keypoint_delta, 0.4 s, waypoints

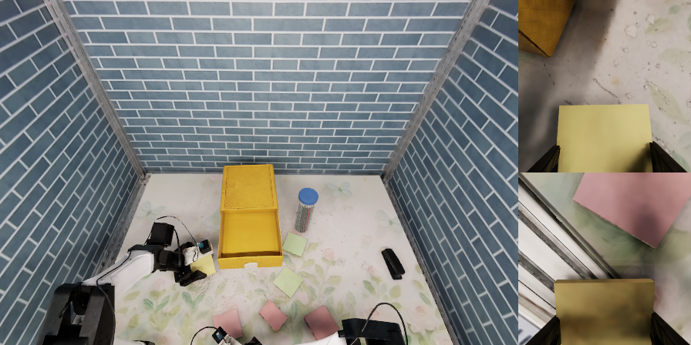R -37 857 83, -9 98 17, 68 -6 74, 74. L -201 835 352, 55 81 23, 35 3 -94, 74. Camera 888, 0 73 68, 100 0 0

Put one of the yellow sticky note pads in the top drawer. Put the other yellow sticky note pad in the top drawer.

R496457500488491509474502493 L500493499499497503510501483
